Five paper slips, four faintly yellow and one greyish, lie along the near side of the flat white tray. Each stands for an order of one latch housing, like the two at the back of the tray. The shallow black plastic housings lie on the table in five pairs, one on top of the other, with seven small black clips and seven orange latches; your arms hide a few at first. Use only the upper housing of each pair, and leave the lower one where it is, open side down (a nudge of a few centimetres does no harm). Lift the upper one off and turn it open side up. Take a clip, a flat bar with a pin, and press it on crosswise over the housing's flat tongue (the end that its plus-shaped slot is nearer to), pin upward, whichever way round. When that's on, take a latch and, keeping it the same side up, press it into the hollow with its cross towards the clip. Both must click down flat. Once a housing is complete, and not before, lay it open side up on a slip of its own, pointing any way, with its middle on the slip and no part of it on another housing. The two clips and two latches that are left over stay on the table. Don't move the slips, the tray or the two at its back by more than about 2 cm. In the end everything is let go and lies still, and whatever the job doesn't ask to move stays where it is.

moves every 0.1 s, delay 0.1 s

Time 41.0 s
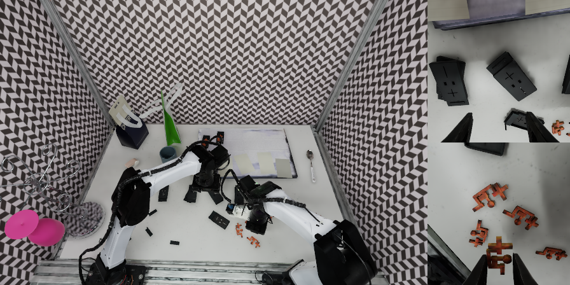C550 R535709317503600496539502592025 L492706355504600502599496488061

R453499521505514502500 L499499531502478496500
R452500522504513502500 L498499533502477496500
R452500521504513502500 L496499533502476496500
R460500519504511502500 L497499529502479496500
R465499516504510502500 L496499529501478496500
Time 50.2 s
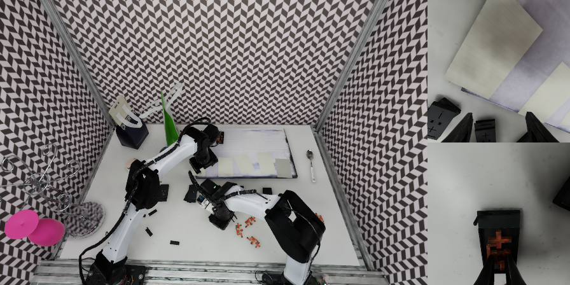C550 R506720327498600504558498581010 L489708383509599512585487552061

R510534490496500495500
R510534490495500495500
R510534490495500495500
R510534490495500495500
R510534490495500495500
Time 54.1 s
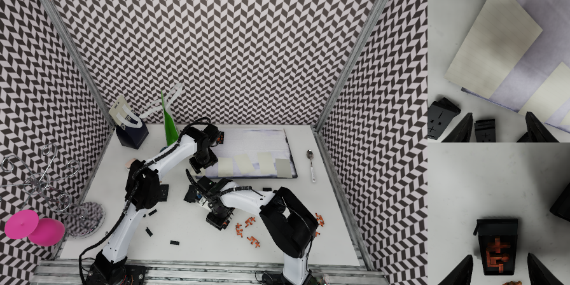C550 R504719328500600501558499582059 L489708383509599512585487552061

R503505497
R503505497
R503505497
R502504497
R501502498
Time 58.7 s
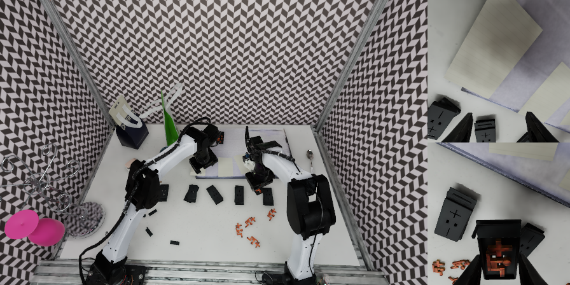C550 R545706358501600500592499538038 L489707383509599512585487552061

R530495523500510500500
R534495527500512500500
R528495522500510500500
R530496522500511501500
R530496522500512501500
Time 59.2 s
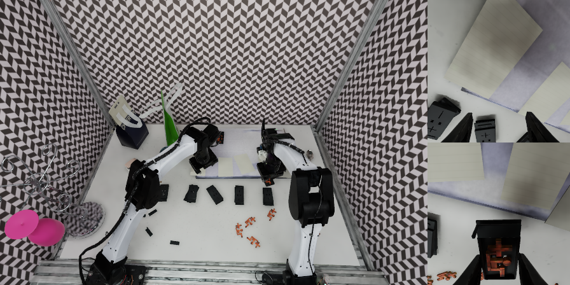C550 R557707367501600500597499524038 L489707383509599512585487552061

R534496527500513501500
R528497521500511500500
R529497519499512500500
R530497519499512500500
R532496522499513500500
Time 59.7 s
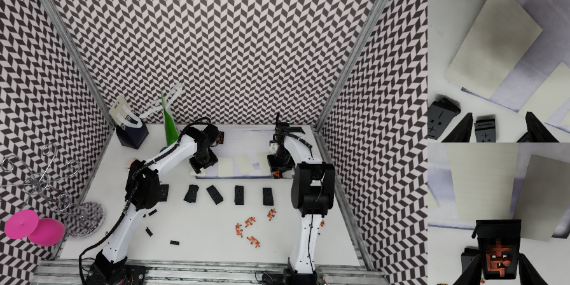C550 R569708376501600500600499510038 L489707383509599512585487552061

R533497521499513500500
R531498516498513501500
R522498510498509501500
R514503505498507501500
R510507501498505501500
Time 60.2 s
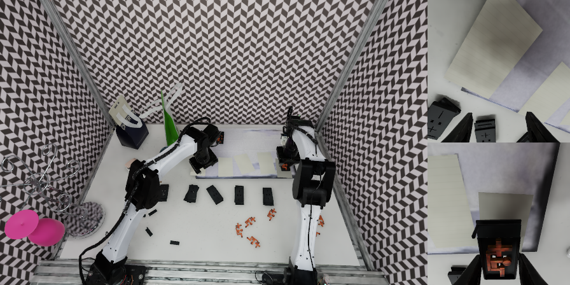C550 R580708385501600500600499496038 L489707383509599512585487552061

R507506501499504501500
R506507502
R506507502
R505506502
R505509501
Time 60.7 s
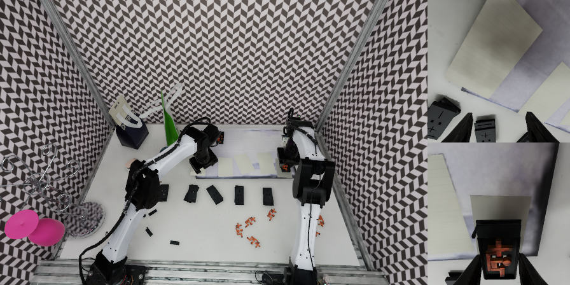C550 R580711385501600499600499493038 L489707383509599512585487552061

R505508501
R505509501
R505509501
R505508502
R505507502
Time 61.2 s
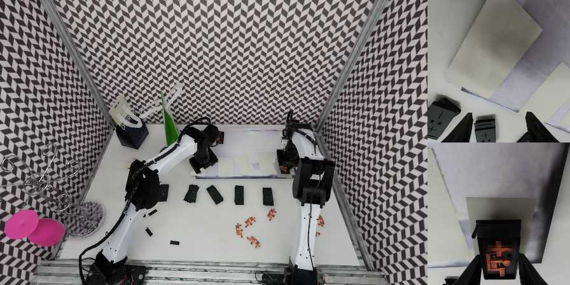C550 R580714385501600499600499493038 L489707383509599512585487552061

R505506501
R505505501
R505504501
R505503501
R505503500
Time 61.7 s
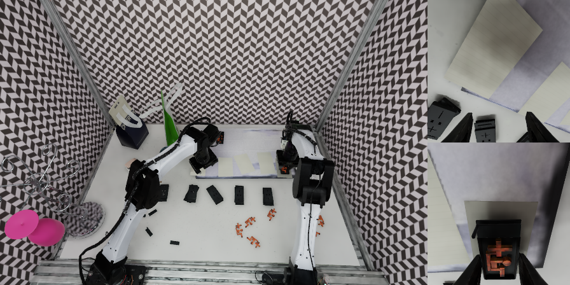C550 R580715385501600499600499493038 L489707383509599512585487552061

R504503500
R504502500
R502502500
hold
hold
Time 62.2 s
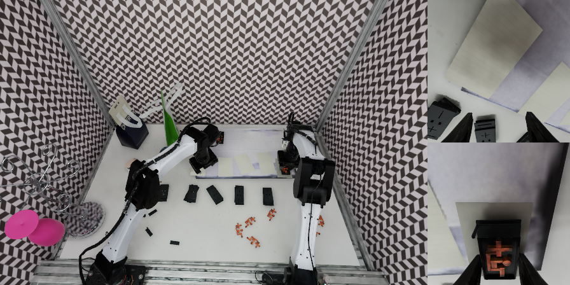C550 R582716385500600499600499492038 L489707383509599512585487552061

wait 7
L501500496
L503500493499500500500
L507501483498500501500
L511501476497500502500
L517501464496500503500
L521501458495500503500
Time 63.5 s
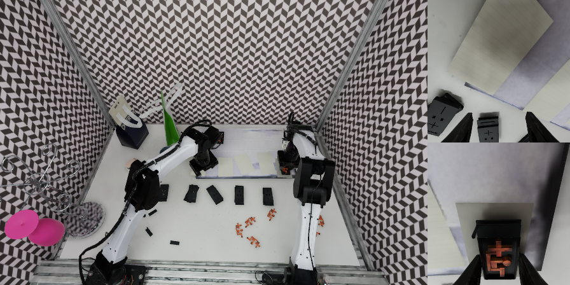C550 R582716385500600499600500491038 L490708379507599509585489552061

L517501461496500503500
L514502463496499504500
L511502467496498504500
L510502469496498504500
L507502473496498504500
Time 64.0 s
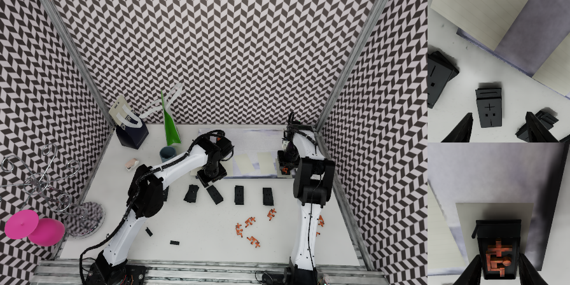C550 R582716385500600499600500491038 L498709365504600505586494551061

L504501476497498504500
L503500480497498503500
L502500482497499503500
L502500483497499503500
L501501484497500503500
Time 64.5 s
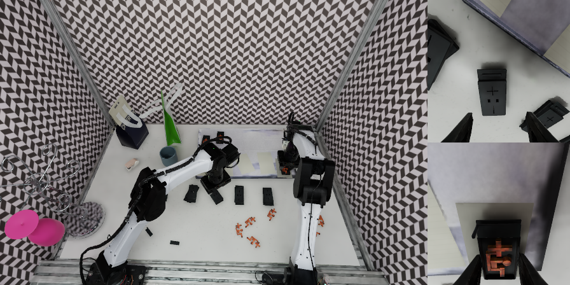C550 R582716385500600499600500491038 L500710358502600502585497553061

L501501486498500502500
L501501486498500502500
L502501485498500502500
L503500487
L502499489
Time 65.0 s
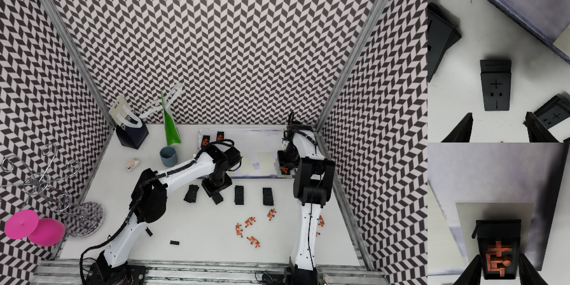C550 R582716385500600499600500491038 L501710355501600501585499553061

L500499491
L499499493
L499499494
L499500494
L499500494
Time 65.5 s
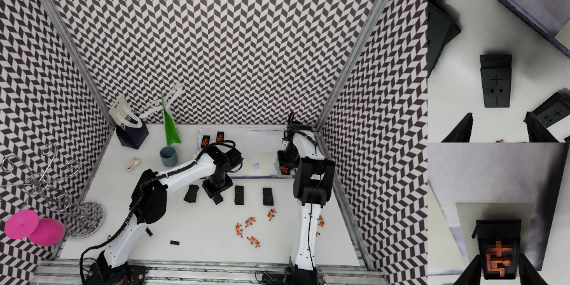C550 R582716385500600499600500491038 L502710354500600501585499553061

L499500495
L499499497
hold
hold
hold
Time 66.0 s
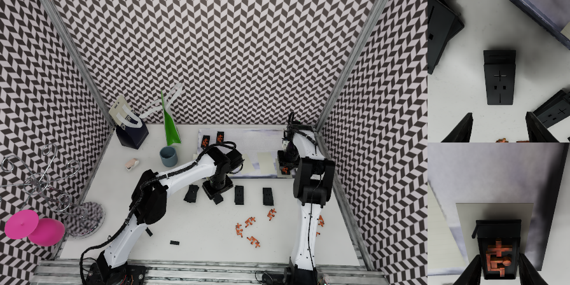C550 R582716385500600499600500491038 L502710352499600500585501552061

hold
L500504501
L500507501500499500500
L501512501
L502515503
L504514504
L504514504
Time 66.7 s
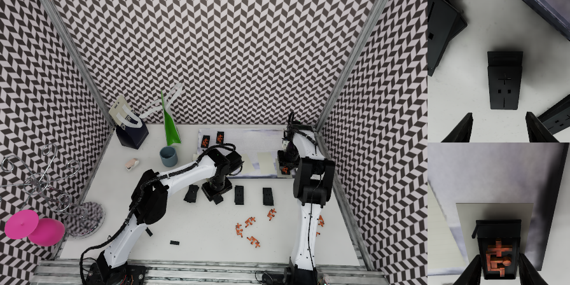C550 R582716385500600499600500491038 L501713351498600499585503553061

L504513504
L503513503
L503512504
L504512504
L503512504
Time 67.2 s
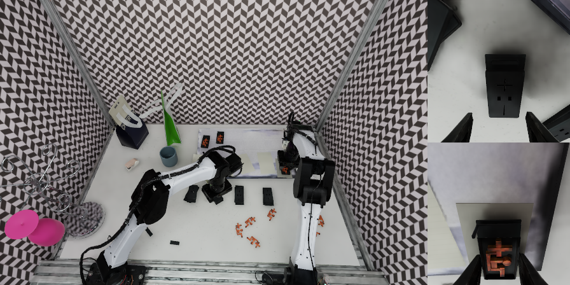C550 R582716385500600499600500491038 L501715352499600499585502553061

L503512503
L503510503
L503509503
L502509503
L501509502
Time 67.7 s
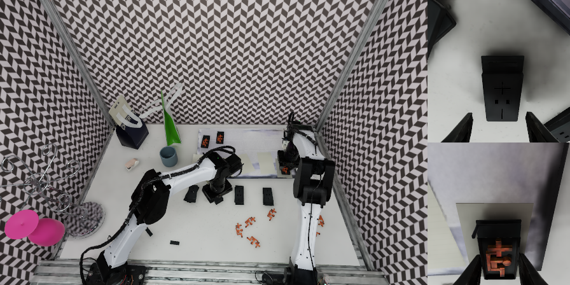C550 R582716385500600499600500491038 L501717352499600500585501553061

L501509502
L501509502
L501507502
L501507502
L500507501
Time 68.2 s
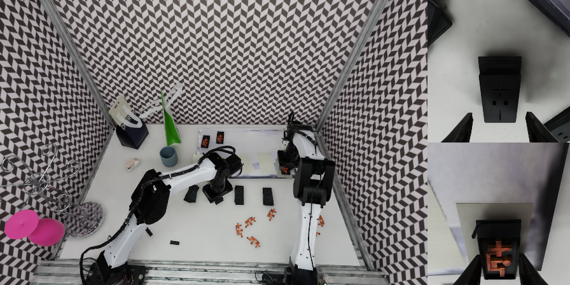C550 R582716385500600499600500491038 L502717352500600500585500553061

L499507500
L499506500
L499506500
L499504500
hold
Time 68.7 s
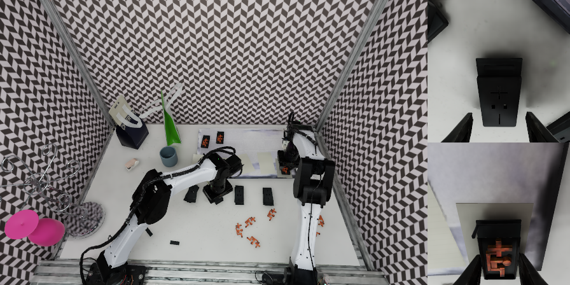C550 R582716385500600499600500491038 L502718352500600500585500553061

hold
L500498501
L500498501
L500498501
L500498500
hold
L500498500
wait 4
R500499500500500500518 L500498500500500500495
R500499500500500500518 L500498500500500500495
R500500500500500500511 L500498500500500500494
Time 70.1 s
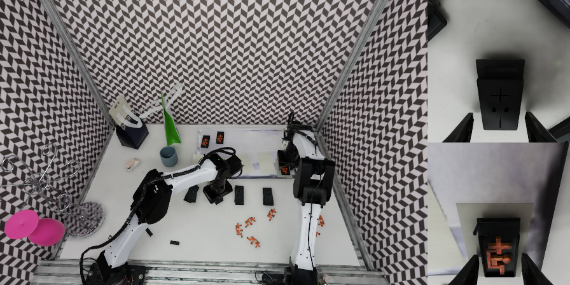C550 R582716385500600499600500491050 L502719352499600499585501553058

R500500499 L500498500500500500494
L500498501500500500494
L501498501500500500494
L501499500500500500494
L500501500500500500494
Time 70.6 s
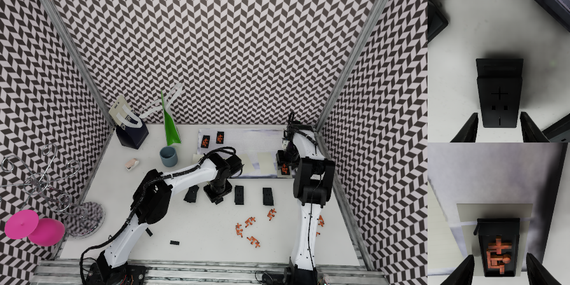C550 R582716386500600499600500491056 L502718352499600500585501553048

L499502499499500500494
L499502499499500500494
L499502499499500500494
L499502499500500500494
L500502499500500500494
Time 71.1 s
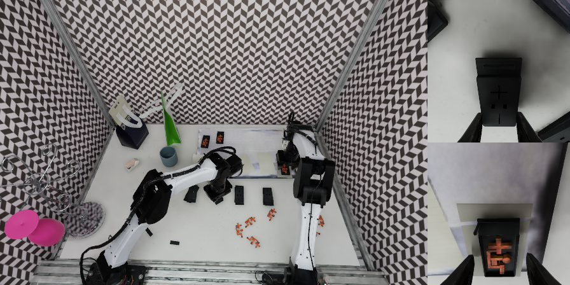C550 R582716386500600499600500491056 L502718352499600499585501553039

L500502499500500500495
L499502500500500500495
R500497499 L499498500500500500507
R500493499 L500494499
R500481499 L500481499
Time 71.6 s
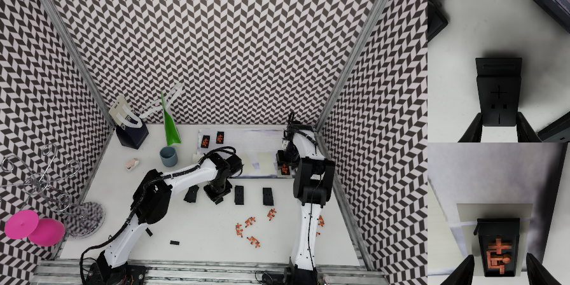C550 R582716385500600499600500491056 L502718352499600499585501553038

R500470499 L499469499
R498459500 L499458500501501498500
R496456497499500502500 L499454499502501496500
R489463489498500506500 L495459496503503490500
R483473484496500510500 L494460494505505484500
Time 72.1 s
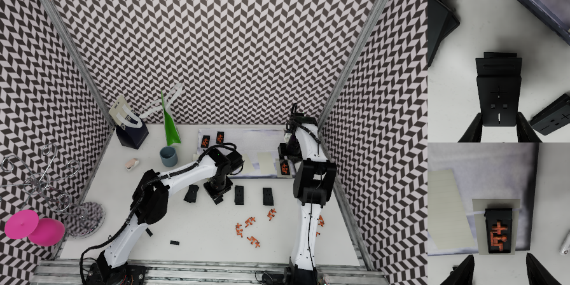C550 R582703388500600503600500491056 L502711352500600499585501553038

R471487476495499515516 L495464494507508477500
R464488476497499519516 L500469500510509472500
R457485475500500523509 L506475504512509469500
R454482480504501525500 L510477506512510469500
R462484489505501520500 L515478508511509474500
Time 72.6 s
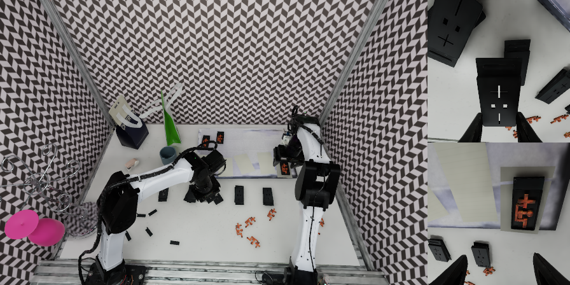C550 R572700378482598496598518490071 L494705346521598500586481548038

R460485492506500521500 L517476509512509473500
R456487492506500523500 L514475507513509472500
R462490491504500520500 L510477505511508476500
R459486490505500521500 L511472506512508475500
R456484491506500523500 L513470507513509472500
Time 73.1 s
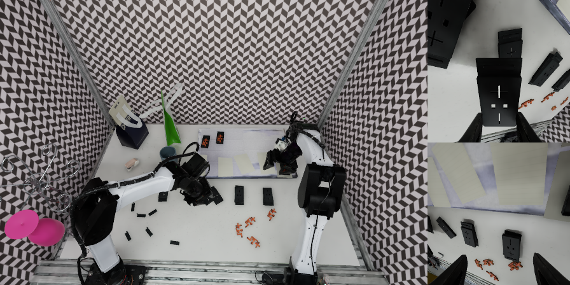C550 R559698372459591499591540489071 L493703344544590503581459541038

R462485491505500520500 L511474505512508476500
R460484491505500522500 L509472505512508475500
R457484490506500523500 L511469505514509472500
R463486490505500520500 L510471505513508476500
R460483490505500522500 L509468504513509474500
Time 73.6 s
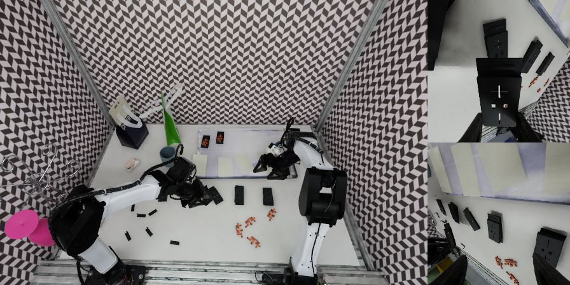C550 R546697366440580501579560489071 L491702342564577504571439534038

R458481491506500524500 L511465505515510472500
R464484492505500521500 L509468504513509475500
R461483491505500523500 L508467502514509474500
R459481491506500525500 L508464502516510472500
R465483491505500522500 L507467502515509475500
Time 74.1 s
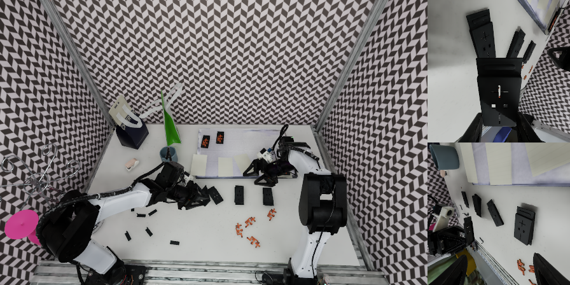C550 R533695360424564504564576490071 L490700341580560503557423528038

R462480491505500523500 L506464502516509474500
R460479491506501525500 L506461501517510471500
R465481492506500522500 L505465501515508475500
R463479492506500523500 L503464500515508473500
R461476495507500525500 L504463500516509472500
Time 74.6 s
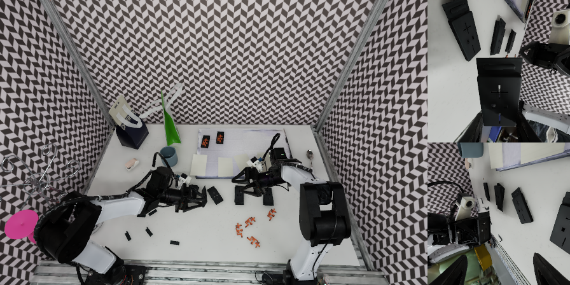C550 R520694353411545505545589489071 L488697339592539501538410520038

R468478495507500522500 L502468499514508476500
R465475495508499524500 L501470498514509476500
R463472497510500526500 L500466497515509474500
R462472493510499525500 L499469497515508476500
R461469491510499525500 L499470496514507480500
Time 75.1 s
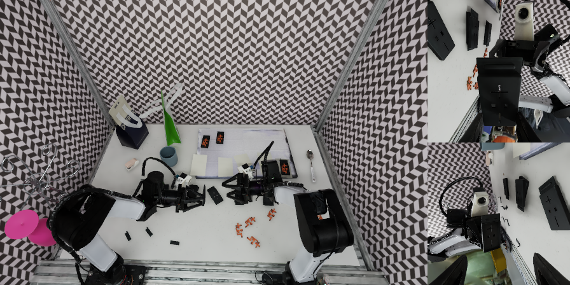C550 R508693348404525509524596488071 L488694339599516497516402514038

R460472493509498523500 L501468498514505484500
R460477492508498519500 L501471499514504488500
R467478493508499516500 L500479499511503492500
R473478498508501512500 L500484499509502495500
R483479505509503508500 L500488500507501496500
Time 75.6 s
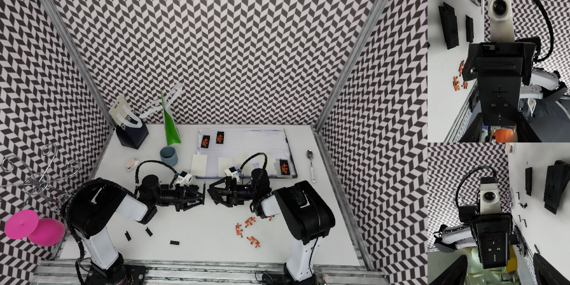C550 R494690345400507505507599490071 L488689338600504494504400507038

R486484507507503505500 L500490501506501497500
R487491507506503504500 L500492501505501497500
R486493506505501503500 L500495501504500498500
R489495506505501502500 L501497501
R490496506505501502500
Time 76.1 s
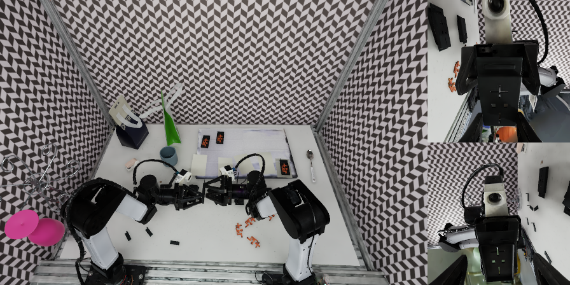C550 R490686345400503507502600493071 L488686338600500492501400502038

R489496506505502502500
R489498505504501502500
R492498505504501501500
R495497506504501502500
R497497506504501502500
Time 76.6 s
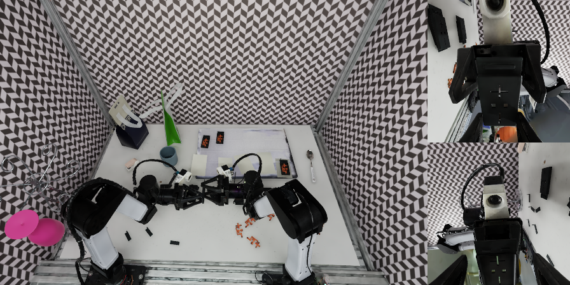C550 R487686345400502507502600494071 L488686338600500492500400502038

R496497505504501501500
R497497505505501501500
R497497504504501501500
R498499502504500501500
hold
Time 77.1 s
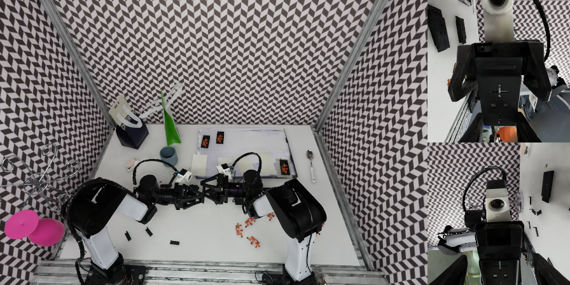C550 R487686347400502508501600495071 L488686338600500492500400501038

hold
R500498499
R500498499
hold
hold
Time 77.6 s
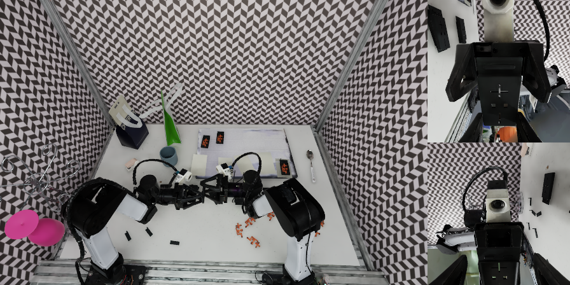C550 R486686347400501508501600498071 L488686338600500493500400501038

R500499500500500500495
R500499500499500500495
R500499500500500500494
R500499500499500500494
R500499500500500500494
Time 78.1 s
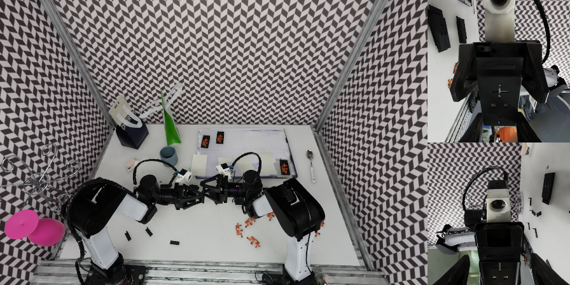C550 R486686347400501508501600498065 L488686338600500493501400501038

R500499500500500500494
R500499500499500500494
R500499500500500500494
R500499500500500500494
R500499500500500500494
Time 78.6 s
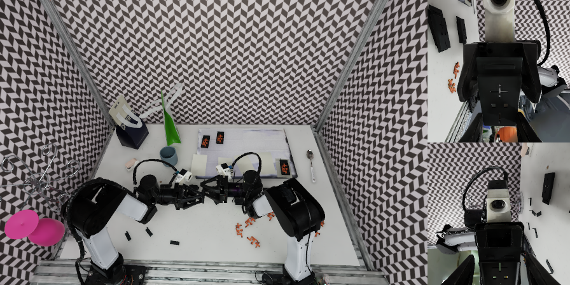C550 R486686347400501508501600498054 L488686338600500493501400501038

R500499500500500500494
R500499500499500500494
R500499500499500500494
R500499500500500500494
R500499500500500500494
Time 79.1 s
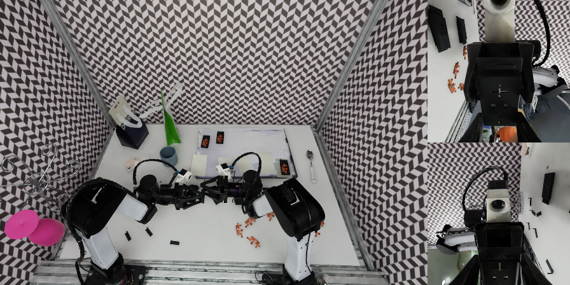C550 R486686347400501508501600498043 L488686338600500493501400501038

R500499500500500500494
R500499499500500500494
R500499499500500500494
R500499500500500500495
R500499499500500500507
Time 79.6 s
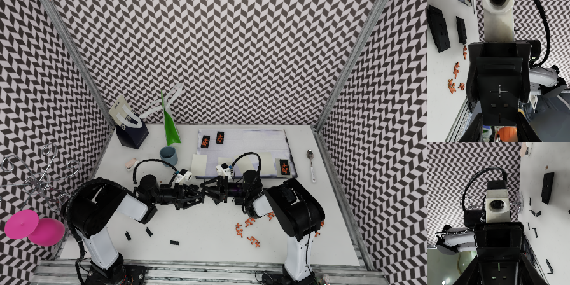C550 R486686347400501508501600497038 L488686338600500493500400501038

L500500500499500500524
L500500500500500500524
L500500500500500500514
hold
R501502500
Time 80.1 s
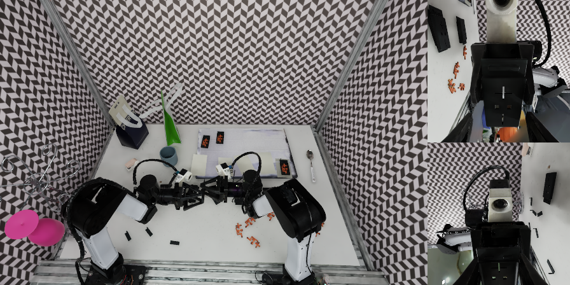C550 R486685347400501508501600498038 L488686338600500493500400501061

R501502500
R505502500 L496500500
R509502500 L492500500
R516503499500500499500 L482500500
R522504497500500497500 L472500500
R519507495500499491500 L466502496501503503500
R513510492502497486500 L465501492503506505500
R505516488502495480500 L470502488507510510500
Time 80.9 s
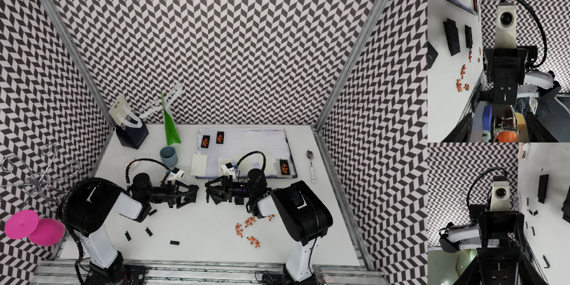C550 R491685347401505510505600498038 L479687342600502497502400502061

R503524487501495475500 L474508486508513514500
R502530487499495471500 L477515484507515519500
R502536483498495468500 L474523481506516523500
R504538481498495467500 L469524477507517526500
R507537480498495466500 L465521474509518529500
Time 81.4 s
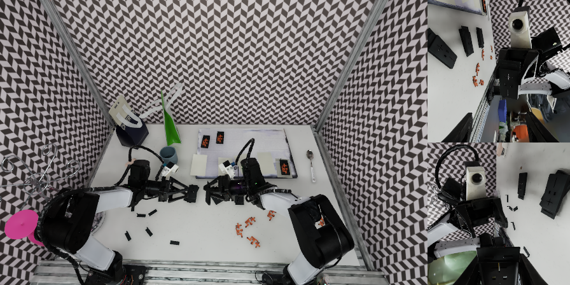C550 R491688344406532506533595503038 L473688345598516491515402489061

R508534481499496467500 L462523471510520533500
R509530483500496467500 L460523468510521535500
R509527484501496468500 L459522465510523536495
R510525485501496468500 L460521465509523534495
R510526486501496468500 L464521466506520531494
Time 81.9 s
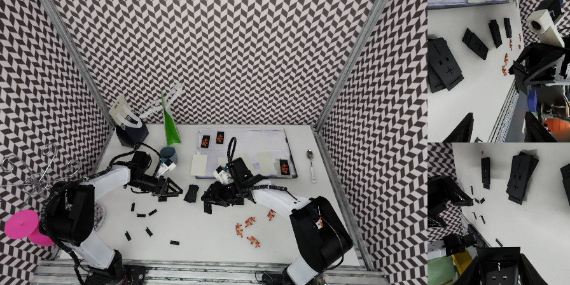C550 R490696339424565502565576506038 L464694346587548485542415468058

R511528487500496467500 L468521471504517528494
R512531487499497466500 L470518478505514526494
R513533487498497466500 L472513485507513525494
R514532487499498465500 L473511488508513524494
R514529487499498466500 L475508489509513524494
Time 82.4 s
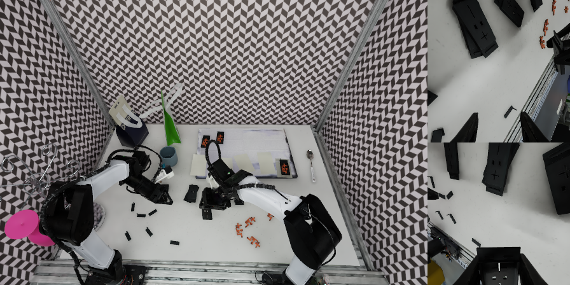C550 R489701334451587501587548512038 L453702341562576479560437450048

R515528488500498466500 L475507490510513523494
R516527488499499466500 L475506490511512523494
R517526489499500468500 L474507491511511524494
R518525490499500470500 L474508490510511524500
R518527492498501477500 L473511489509511524500
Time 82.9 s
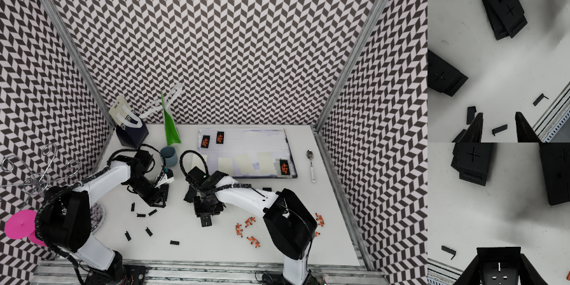C550 R488708330483599501597517518038 L445706341535592485565465433037

R517528495498502483500 L474511490508510522500
R515526497498502488500 L478508491507508518500
R513523497498502491500 L481505493506507515500
R511522495497501492500 L484504493506506513500
R511522494497501493500 L485503492505505512500
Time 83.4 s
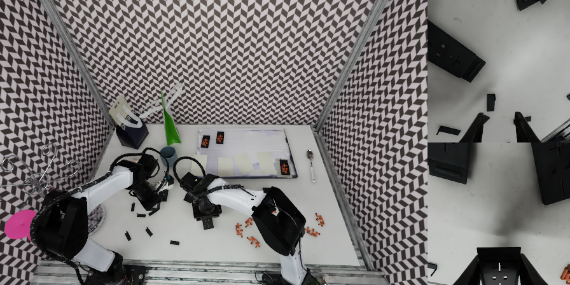C550 R490713330495600503598504518038 L438710341512599494562488423037

R510521494496501493500 L487503491503504510500
R510522494496501493500 L489501492503504509500
R509523495496501494500 L490501492502504508500
R509522494497501494500 L493500491501503505500
R510521494497501494500 L494499490500502503500
